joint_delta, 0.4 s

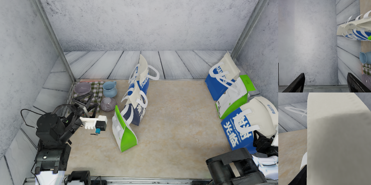R joints -80 62 34 -14 -64 -34, 189 -525 201, 95 -17 -28, -20 -98 -9, 60. L joints 2 33 46 -14 31 91, 240 233 384, 88 -47 0, 0 1 -100, 70. Camera -142 41 870, 66 1 -75, 1 -100 -1

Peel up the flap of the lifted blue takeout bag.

R503492513472498496532 L500500500500500500499
